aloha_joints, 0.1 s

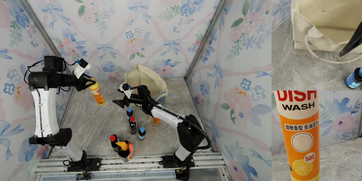R joints 38 97 68 23 -36 -2, 341 77 303, 29 95 -9, 96 -29 -3, 85. L joints 1 102 141 -90 42 37, 355 200 434, 48 -66 -58, -80 -60 2, 31. Camera -90 -32 918, 61 -1 -80, -3 -100 -1
[0.026, 1.776, 2.468, -1.566, 0.727, 0.652, 0.34, 0.656, 1.685, 1.183, 0.402, -0.630, -0.032, 0.92]

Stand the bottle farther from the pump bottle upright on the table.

[0.024, 1.777, 2.474, -1.571, 0.716, 0.649, 0.00, 0.673, 1.754, 1.253, 0.437, -0.693, -0.033, 0.92]
